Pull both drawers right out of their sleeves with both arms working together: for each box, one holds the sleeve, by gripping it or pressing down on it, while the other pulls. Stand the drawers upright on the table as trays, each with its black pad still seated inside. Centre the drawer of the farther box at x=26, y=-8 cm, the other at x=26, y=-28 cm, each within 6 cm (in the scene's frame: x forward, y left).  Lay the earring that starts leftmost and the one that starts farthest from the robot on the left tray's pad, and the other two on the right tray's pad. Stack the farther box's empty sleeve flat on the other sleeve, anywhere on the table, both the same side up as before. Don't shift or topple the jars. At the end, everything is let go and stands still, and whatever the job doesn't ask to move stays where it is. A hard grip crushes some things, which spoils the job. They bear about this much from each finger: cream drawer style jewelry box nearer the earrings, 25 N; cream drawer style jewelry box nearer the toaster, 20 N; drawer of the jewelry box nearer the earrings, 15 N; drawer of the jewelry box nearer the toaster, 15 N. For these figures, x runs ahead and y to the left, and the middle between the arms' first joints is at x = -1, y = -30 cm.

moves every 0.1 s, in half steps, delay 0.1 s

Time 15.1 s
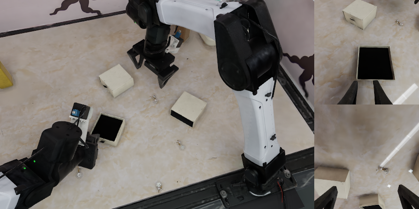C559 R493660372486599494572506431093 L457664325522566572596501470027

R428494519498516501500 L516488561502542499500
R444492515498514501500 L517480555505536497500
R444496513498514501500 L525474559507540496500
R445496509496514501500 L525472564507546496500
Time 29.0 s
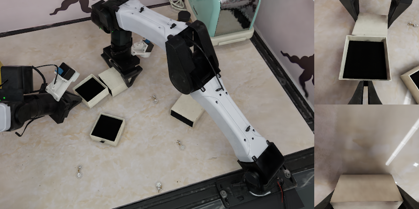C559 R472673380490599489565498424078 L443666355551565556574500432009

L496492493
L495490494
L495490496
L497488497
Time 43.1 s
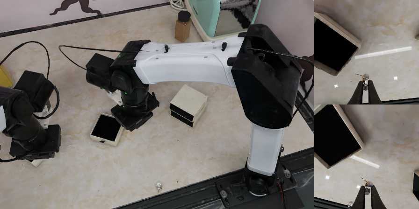C559 R486661332499600500573501568010 L431663311501600501599499510010

R458510509498488493500 L433504529496518501500
R456510508498488493500 L432506528496516501500
R447512510498486493500 L441518523496514501500
R443514511496486493500 L451532519496514501500
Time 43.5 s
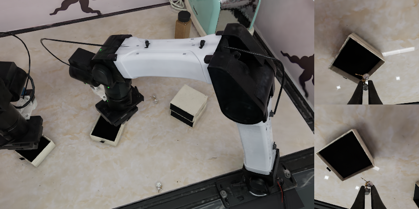C559 R477660335498600500571501570010 L420662316500600501600500507010

R452528509496488493500 L469550512496512501500
R465542505496490491500 L485558510498510499500
R491560495496490491500 L494548505500508500500
R498566491496492493500 L497538497
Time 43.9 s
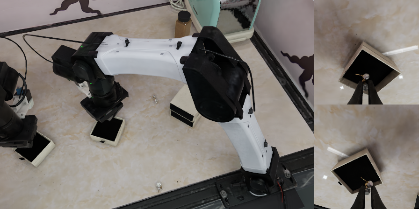C559 R468662338499600500569501572010 L416667318500600500600500503010

R500554494497494495500 L497524497
R500542494499494496500 L497520497
R497534495499494498500 L498520493
R500530494499494496500 L496520491
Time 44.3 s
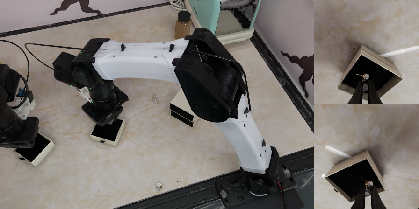C559 R468666337500600499568500573010 L416669319500600501600500501010

R502528492499494496514 L496518491494500498514
R504528493497494495509 L498512493496500499508
R506526493497496495500 L499504498
R502518499
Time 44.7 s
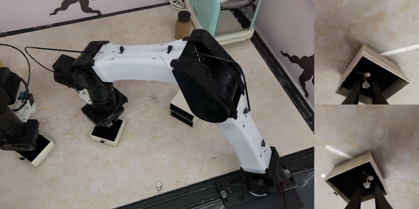C559 R468668337501600499567500574020 L415671318500600499600500501020

R500508500
hold
hold
R500474500
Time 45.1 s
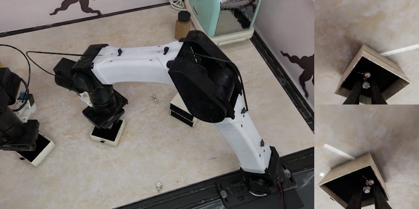C559 R468670337502600499567500575019 L415671318500600499600500501018

R500452500
R513440485500508500500 L500474500
R525434470500514500500 L500450500
R546450449500524500500 L525440514502502501500
R556458437501530502500 L549434531508506500500
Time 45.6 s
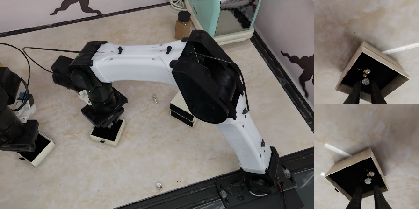C559 R470666334503600498568499573019 L415669318500600497600500501018

R544468450501528502500 L550450527508504500500
R531474459504530507500 L563468527509504498500
R525482464504532507500 L566480530509502498500
R536484456504534507500 L578484541509504498500
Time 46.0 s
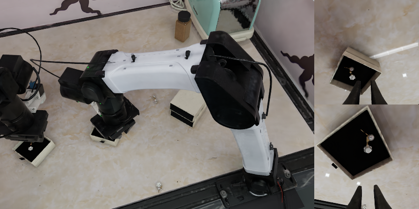C559 R478665325505600497575498566019 L423664322500600501600500495018

R532480453504534509506 L586488550511504499500
R532480453505536510506 L585494552511504497500
R532482453504538509500 L583494551511502497500
R535484450504538509500 L584492554513502498505
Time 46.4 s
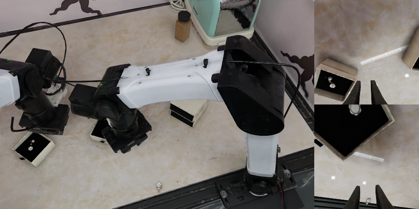C559 R485665317506600498583497556024 L436663327501600503599499489018

R538486448504540509500 L588490557514502496505
R538486447504540509500 L588492557514502496500
R538486448502542509500 L586492556513504498500
R538488448502542509500 L586494556513504498500
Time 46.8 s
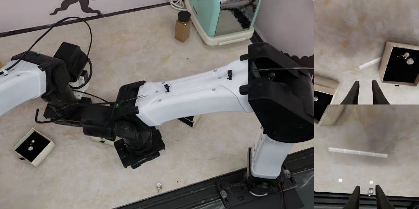C559 R493666307505600498590496543024 L449664334503600507599498484023

R538492448502542507500 L586492554515504498500
R535492452502538507506 L587492552515504498500
R529490458500536506506 L587492552515504498500
R524490467500534506500 L583494551513504498500
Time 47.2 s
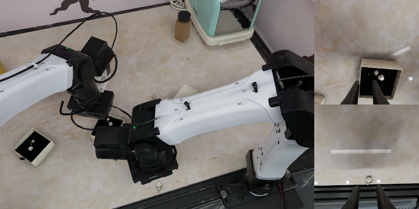C559 R499666298504600499595496530028 L462664340504599511598498478023

R514488481500526506500 L583494551513504499500
R507488492500518506500 L584494549513504499500
R501488498500514506500 L573494542511504499500
R500488500501510504500 L574496538511504499505
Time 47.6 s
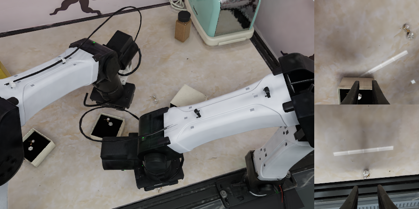C559 R502667295504600499598497521030 L476664348507598517596498473023

R500488500501508504500 L572496538508504500505
R500488500501506504500 L563496535508502500500
R502488501 L558496529508504500500
R502492501 L548496522506502502500
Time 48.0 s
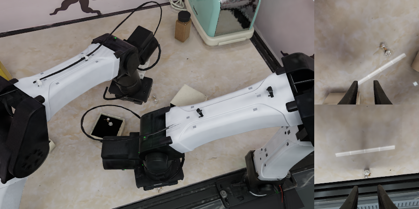C559 R501666295502600499598499518030 L486665354508598520595498469027

R504498499 L545496524506502502500
R506502500 L542498520506502502500
R506502502 L533500514
R506502502 L528498510
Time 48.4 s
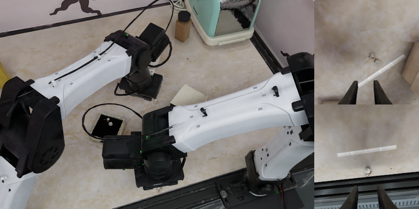C559 R501665295500600499599500517030 L493665357509597521594499466027

R504500501 L524498509504500501500
L524498509
L524498509
L526498510506500502500
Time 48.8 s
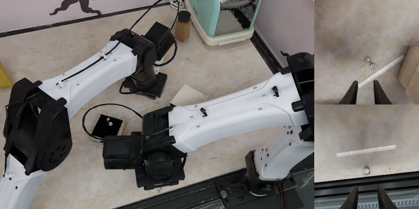C559 R502665295501600499599499517030 L495665358509597522594499465027

L523500507
L516500503
L513498504
L509498505
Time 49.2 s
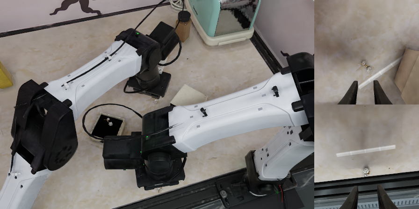C559 R502665295501600499599499517030 L497665359509597522593500464027

L511498505
L511498505
L511498505
L510498503
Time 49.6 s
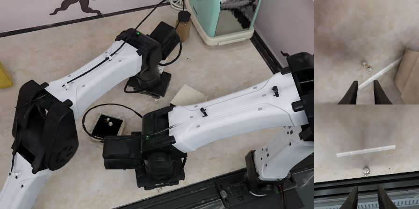C559 R502665295501600499599499517030 L498665359508597523593500465027

L506498502
hold
hold
hold
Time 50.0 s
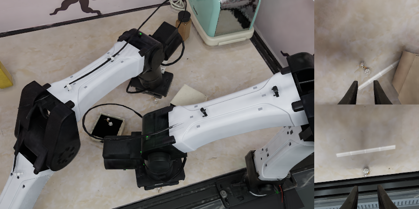C559 R502665295501600499599499517030 L499664359508597524594501465027

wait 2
R495516503500486500500 L504514499500514500500
R493530504500472500500 L507528498500528500500
R490548505500468500500 L509546498500532500500
R488560505500470500500 L510558495499534498500
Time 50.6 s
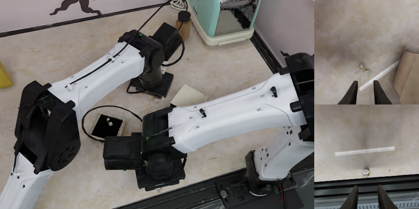C559 R502667295502600499597498524030 L499666359508597524592502461027

R486558504499478502500 L511550497499526496500
R484552504499488504500 L512544501502518494500
R482534503498494506500 L513524504502512494500
R484520504498498506500 L510516501502508494500
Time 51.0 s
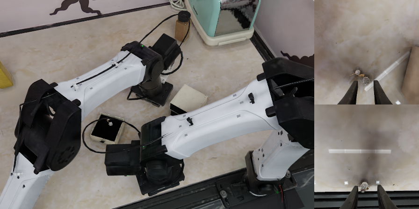C559 R503675295504600499594496534030 L499674359510597522588502452027

R487510502 L509510498499508496500
R491508504 L506510495499506498500
R495508503499500502495 L504508495499506498495
R495508503499500502495 L504508495499506498495
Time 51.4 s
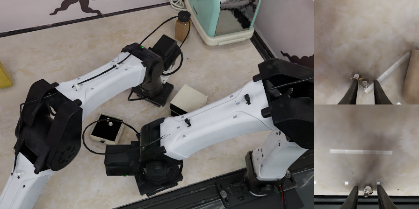C559 R501675295502600499594498534029 L500675359511597523587502451026

R498508501500500500490 L502508494499506498490
R498506501500500500490 L503502497499504498490
R500504500500500500490 L502498499501502498490
R504504501499500498491 L499498498500500500492
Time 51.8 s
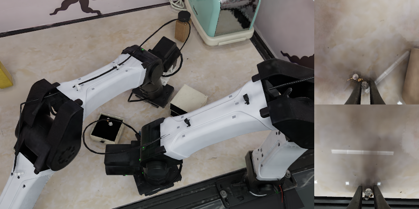C559 R500676296500600499594500535016 L501676359512597522586501449013

R504504499499500498493 L499498498500500500494
R504504499499500498495 L499498498498500499495
R504504499501500498495 L497498497498500499495
R504504499501500498495 L499498498498500501495
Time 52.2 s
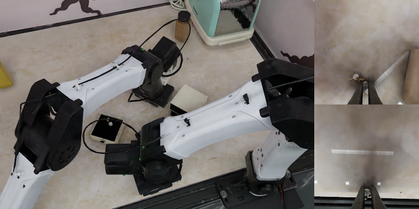C559 R500676296500600499594500535010 L501676359513597523586501449010

R504480499501500498505 L499474498498500499505
R504458499 L499452498
R504434499 L500428500
R498416499 L503410505
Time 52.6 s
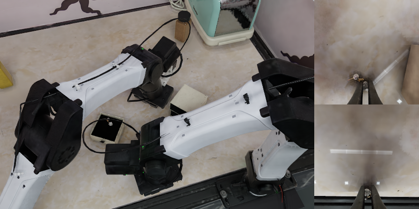C559 R501675296503600499594498535010 L500675358512597520586500449010

R496428499 L502426509
R502452499 L497452503
R508474500 L494474500
R504478499 L497476503
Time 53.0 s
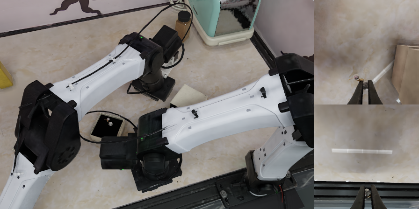C559 R500668296502600499594498535010 L501667358512597520586500449010

R498478499 L500476508
R494480498 L501474511
R494484500 L503474511507498498500
R496492499 L503478511507498498500
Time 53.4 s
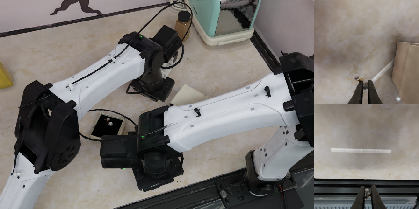C559 R501666296502600499594498535010 L500666357512597520586500449010

L500488506
L499492504
L499492504
L499492504
L499492504
L499494504
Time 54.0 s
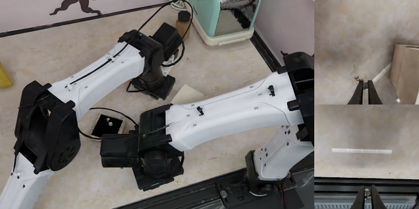C559 R501665296502600499594499535010 L501665358513597521586500449010

L499496502
hold
hold
L500504500
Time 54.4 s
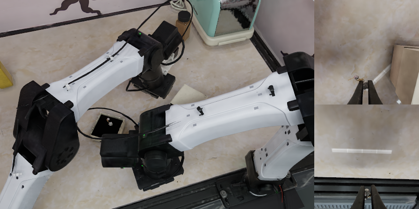C559 R501665296502600499594499535010 L501664358513597522586500449010

L498504499
L498504499
L498504499
L498504499
L498504499
L499504498
L482502491498498501500
L465498484498496501500
L447490474498492499500
L440478476503492497500
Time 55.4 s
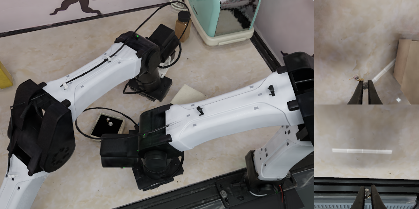C559 R501665296501600499594499535010 L497665356511597520586501450010

L438474478506490495500
L438476478506492495500
L436484475505492497500
L431492472503492497500
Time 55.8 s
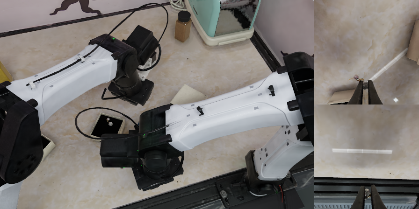C559 R501665296501600499594499534010 L485661351510597521589501455010

L453496482502494499500
L453496482502494499500
L449498481503494497500
L449504475501494498500
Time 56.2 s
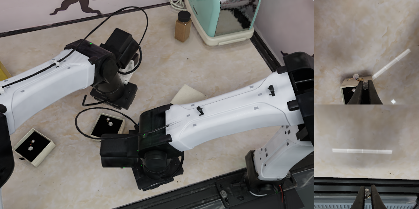C559 R501665296501600499594499534010 L475660346510597523591500460010

L443498475501492498500
L442496477502494499500
L447502474501494498500
R485500515498494499500 L442502471500494500500
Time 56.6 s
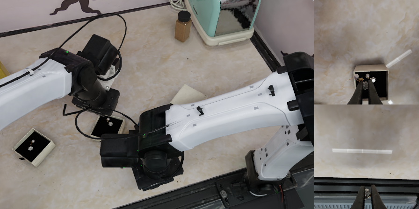C559 R501665296501600499594499534010 L464659341508597524594500466010

R470498531498490499500 L437504471501496498500
R465498536498486499500 L440506470500498500500
R458496544499478498500 L436506469500496500500
R453496549499472498500 L438504470501496498500
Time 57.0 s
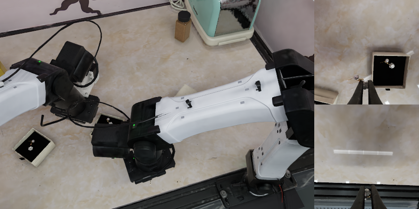C559 R495665300500600499593500536010 L452659336506597525596501472010

R452496551499470498500 L442508469499498498500
R458498550499470496500 L439508468498498499500
R463498548500468494500 L439512466498500499500
R461498549498468493500 L432514462498500499500
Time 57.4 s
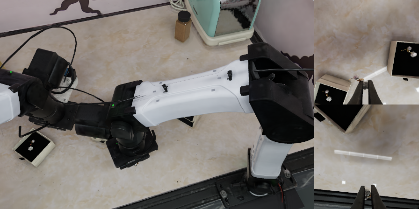C559 R485664309499600500589501545010 L440659331504596526598502479010

R463498550498470493500 L430516461499500498500
R465498550498470493500 L432518462499500498500
R468498547498470493500 L433520464499500498500
R483500529498476493500 L461516476497504497500
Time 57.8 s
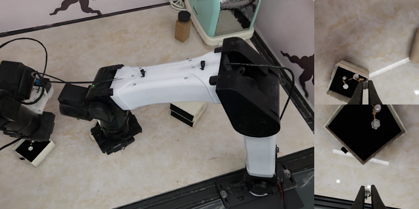C559 R476663318499600500583501555010 L427661325502596527599502485010

R480502534498476493500 L477524485497508497500
R472500540498472493500 L487536488497508495500
R470502539498476493500 L489538487497508495500
R468502545498474493500 L496542493499506498500
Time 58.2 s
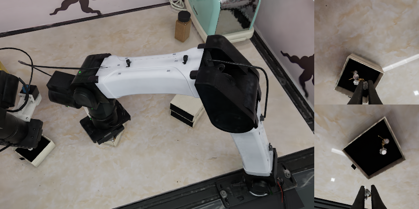C559 R469662325499600500578501563010 L420664321502597526599502487010

R470502546496472491500 L507542504501508496500
R480502534496478493500 L510534507501508496500
R488518528496480493500 L511526505499508496500
R499532516496482491500 L511518505499508496500
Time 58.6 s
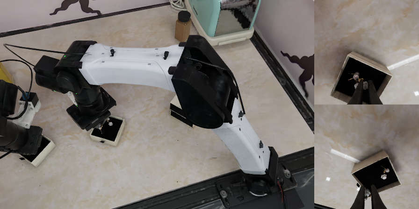C559 R461662332498600501571501570010 L419668320502596527599502487010

R499546512496484493500 L510516501497508497500
R502558507496490493500 L511516499495508496500
R505544504497494495500 L509516496493506496500
R506532500497496497500 L509514496495506496500
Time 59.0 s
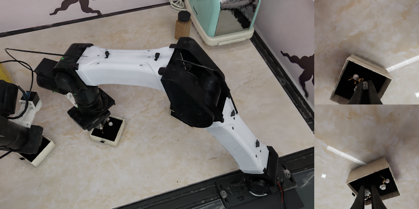C559 R460667334501600500568500574010 L419669321502596528599502486010

R506522500 L507508498
R506518500 L504502499
R509516498497496497514 L502502499498502499514
R509516498497496497508 L501502498498500499508
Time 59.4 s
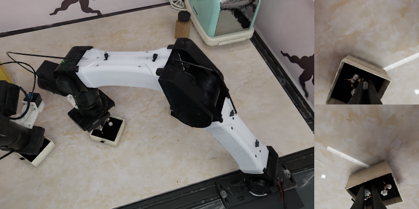C559 R460668334500600500567500574012 L420670321504596526599500484012

R509512498
R504508499
R501504498
R501504496
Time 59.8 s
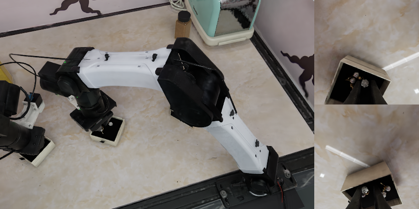C559 R461669335502600500566499575018 L420671321504597526599500484018

R501504496
R501482496 L500472500
R499458498 L500446500
R513434498500500500508 L490418483502500501516
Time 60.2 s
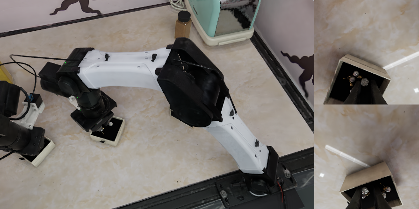C559 R461669335502600499566499575018 L420670320504597524599500484018

R526414497500500500508 L480400467504500501516
R552418494500500500518 L472410446504500501525
R566408494501500502514 L468428437498500501516
R557416496502500507518 L481458451496502501509
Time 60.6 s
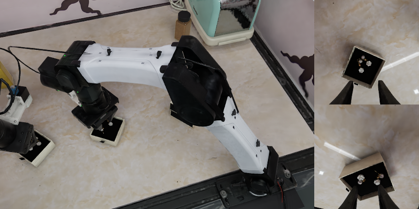C559 R465664334505600498566498575035 L417657317504596527599500485045

R541432495502500507511 L492476471
R526454495501500504506 L499484489
R523468494 L499484498
R524466495 L499484504
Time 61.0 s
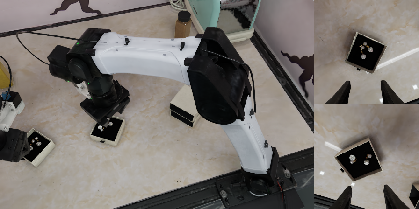C559 R471657334503600499566499575049 L416655311504597524599500484049

R524460497 L498484506
R520456495502500507500 L498488506
R512458495502500507500 L499492504
R507464496503500505500
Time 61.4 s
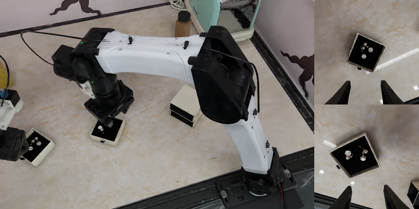C559 R474656334504600498566498575049 L416653311504597525599500484049

R506468495
R505470497
R505470497
R503472497
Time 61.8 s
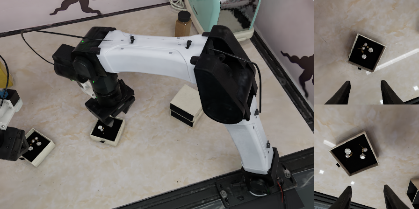C559 R474656334504600498566498575049 L416653311504597525599500484049

R501476498
R499486498
R498496499
hold
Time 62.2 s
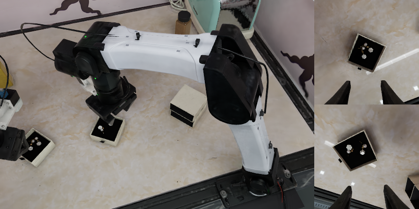C559 R475652334503600499566499575049 L416653312504597525599500484049

R496500501
R496500501
R496502501
hold
hold
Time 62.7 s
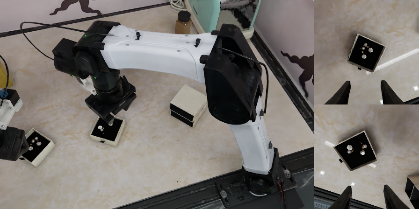C559 R475652334502600499566499575049 L416653312504597526599500484049

hold
hold
hold
hold
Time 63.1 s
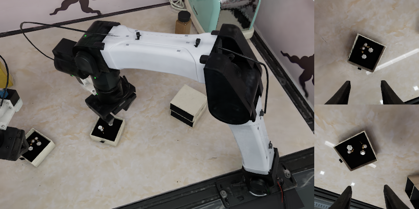C559 R475652334502600499566499575049 L416653312504597526599500484049

hold
hold
hold
hold
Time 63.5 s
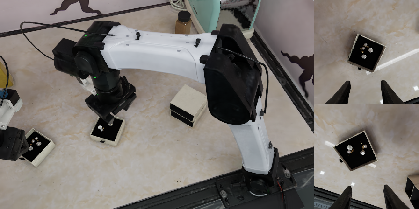C559 R475652334502600499566499575049 L416653312504597526599500484049

hold
hold
hold
hold
